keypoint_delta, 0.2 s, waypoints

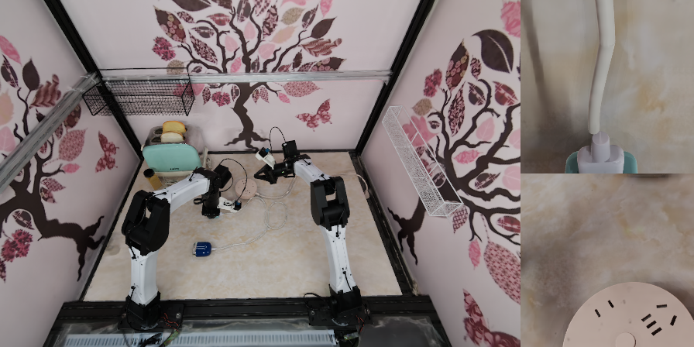R -23 763 627, -90 43 6, 21 30 93, 0. L -209 824 477, -15 99 5, 2 5 -100, 26. Camera 869, -1 77 64, 100 1 0

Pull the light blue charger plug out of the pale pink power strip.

R501505500500501500500502499 L503513494460489514461493462
